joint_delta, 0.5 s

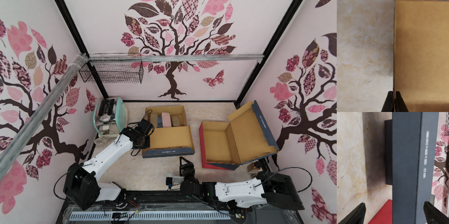R joints 86 75 24 16 58 -54, 161 -32 125, 88 37 -31, 31 5 95, 78. L joints -28 78 62 -58 -10 -33, 266 199 133, 33 4 -94, 11 -99 0, 2. Camera -102 31 887, 64 2 -77, 4 -100 0

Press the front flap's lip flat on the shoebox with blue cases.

R435548548534441450500 L500500500500500500498
